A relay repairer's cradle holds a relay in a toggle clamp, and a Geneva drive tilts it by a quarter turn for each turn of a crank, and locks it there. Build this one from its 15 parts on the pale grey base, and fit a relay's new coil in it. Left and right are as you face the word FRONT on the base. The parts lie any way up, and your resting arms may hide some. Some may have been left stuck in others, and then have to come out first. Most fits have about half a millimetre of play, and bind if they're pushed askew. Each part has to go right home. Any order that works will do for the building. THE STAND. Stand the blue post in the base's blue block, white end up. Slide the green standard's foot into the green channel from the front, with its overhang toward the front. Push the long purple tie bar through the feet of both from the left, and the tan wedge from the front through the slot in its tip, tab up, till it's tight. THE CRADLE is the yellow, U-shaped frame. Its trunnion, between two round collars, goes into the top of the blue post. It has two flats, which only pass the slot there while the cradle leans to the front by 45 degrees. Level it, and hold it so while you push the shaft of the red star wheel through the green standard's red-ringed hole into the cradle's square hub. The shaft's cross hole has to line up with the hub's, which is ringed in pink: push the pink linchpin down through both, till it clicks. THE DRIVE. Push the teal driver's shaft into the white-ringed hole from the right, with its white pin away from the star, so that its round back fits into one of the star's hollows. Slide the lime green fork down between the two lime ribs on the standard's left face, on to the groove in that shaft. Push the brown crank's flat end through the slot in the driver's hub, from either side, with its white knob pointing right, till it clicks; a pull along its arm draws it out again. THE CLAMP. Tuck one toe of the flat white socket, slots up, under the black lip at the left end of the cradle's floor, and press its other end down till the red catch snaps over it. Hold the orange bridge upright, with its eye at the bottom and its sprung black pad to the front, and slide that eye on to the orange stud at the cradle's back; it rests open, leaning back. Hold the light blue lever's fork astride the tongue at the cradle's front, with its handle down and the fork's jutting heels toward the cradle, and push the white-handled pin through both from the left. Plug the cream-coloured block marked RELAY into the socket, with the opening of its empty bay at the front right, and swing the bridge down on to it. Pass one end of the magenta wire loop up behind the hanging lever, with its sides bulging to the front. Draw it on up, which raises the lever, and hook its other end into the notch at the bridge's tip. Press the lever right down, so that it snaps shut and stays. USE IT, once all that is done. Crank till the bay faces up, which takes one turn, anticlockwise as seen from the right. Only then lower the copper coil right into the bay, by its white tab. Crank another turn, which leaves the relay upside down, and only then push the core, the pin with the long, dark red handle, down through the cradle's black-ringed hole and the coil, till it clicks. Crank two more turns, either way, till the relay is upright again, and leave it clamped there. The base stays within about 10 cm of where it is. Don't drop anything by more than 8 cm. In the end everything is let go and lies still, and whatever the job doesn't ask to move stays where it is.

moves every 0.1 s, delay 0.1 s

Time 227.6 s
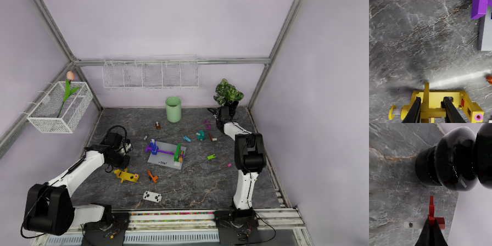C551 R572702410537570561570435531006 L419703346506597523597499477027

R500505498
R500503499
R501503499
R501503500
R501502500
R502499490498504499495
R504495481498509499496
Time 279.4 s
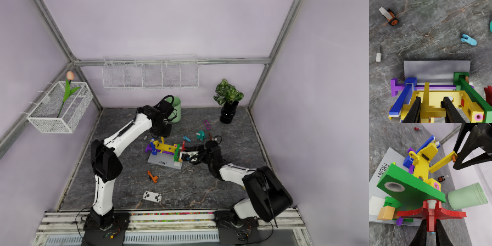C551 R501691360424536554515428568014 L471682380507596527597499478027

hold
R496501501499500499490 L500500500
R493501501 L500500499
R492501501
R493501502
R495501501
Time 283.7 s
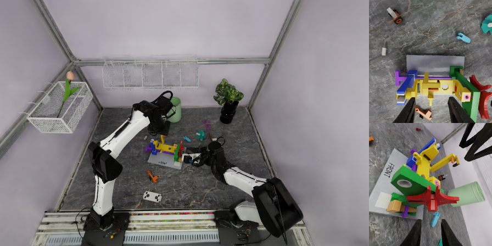C551 R504688356425537555514428568029 L470674377508596526598498479041

hold
hold
hold
hold
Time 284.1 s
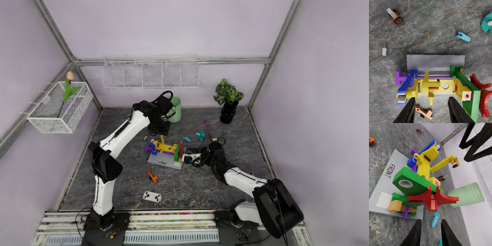C551 R504688355424537554514428568029 L470674377508596526598498478041

R501498500495504501500 L506492502500496497500
R502496500491508502500 L511482503499492493500
R507492500486513505500 L521484508499486488500
R512488501483517507500 L527493510497482485500
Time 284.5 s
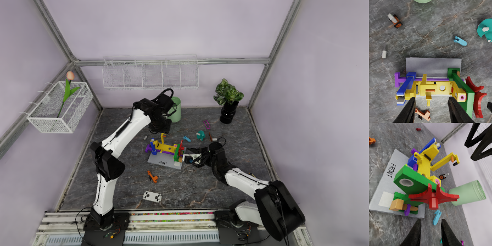C551 R505688355426538555517431570029 L473670379510595528598496481041

R518486503482520509500 L530506510494480483500
R523487504481521510500 L532514511493478482500
R529490503479522510500 L534515513493478480500
R532492503478522510500 L538510518496477478500
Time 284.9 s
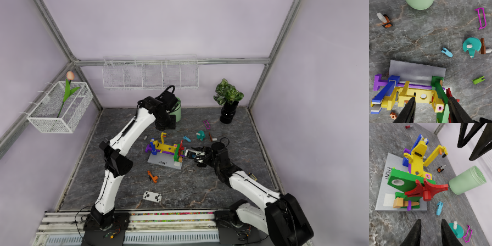C551 R510684353432541560533444576029 L480672383517594528598482499041

R534492501478522510500 L540508521497477476500
R533492500479521510500 L540509520497478476500
R532493498478520510500 L539513518495478477500
R531492497478519511500 L538518517493478477500
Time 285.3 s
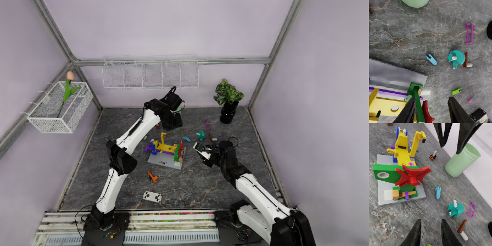C551 R521681353440546565553462576029 L490676388528591530592465519041

R529492497479519511500 L538523516491479478500
R526492496479518511500 L537524515490479478500
R522493496480518511500 L537523514490480477500
R519493497480519511500 L537522513490480477500
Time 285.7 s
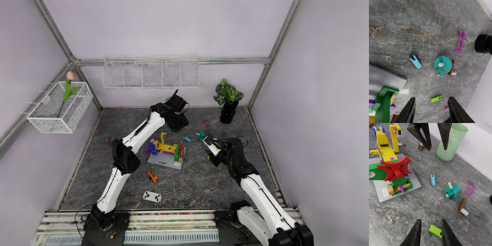C551 R530679353449553567570481568029 L499683391538587531578452540041

R511495498483517510500 L537523512490481476500
R506496499485515508500 L538524513490481476500
R504498501489511505500 L535526511490483477500
R504499502493508503500 L531524510491485479500
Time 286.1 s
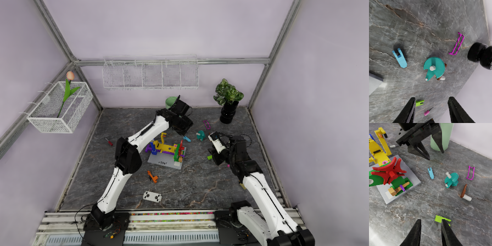C551 R534678351453559566581498559029 L507692393547583531560445558041

R502498503496505501500 L526520509492488482500
R502497503498504501500 L520512507494492485500
R501496504499503500500 L516510506496494489500
R501495504 L511511503496496491500
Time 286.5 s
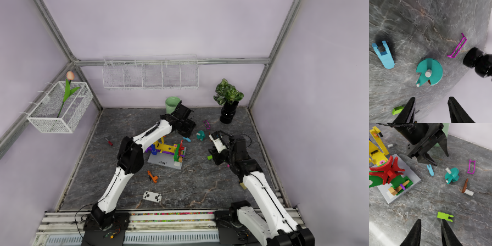C551 R534679351455561565583502556029 L513699395554578531545442568041

R500495504 L509513501496497493500
R500497503 L507516499496498495500
R499499501 L506515499496498495500
L506514499497498496500
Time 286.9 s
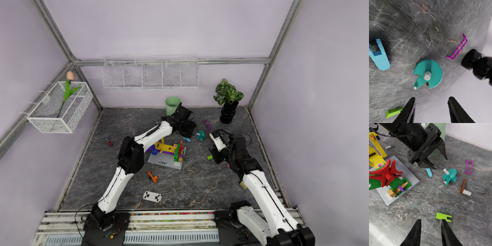C551 R535677352456561566584502554029 L515701396556577532540442571041

L506514499497498496500
L506513499497499496500
L505511499497499496500
L504509499497499497500
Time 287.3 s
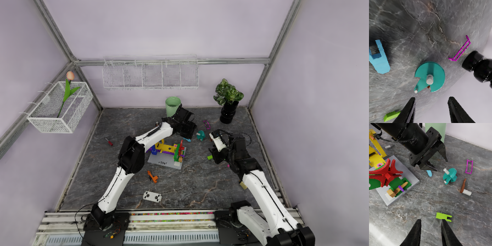C551 R534677352456562566584502554029 L515704396556576532538442572041

L503507499498500497500
L503506499498500497500
L503506498498500497500
L503506498498500498500
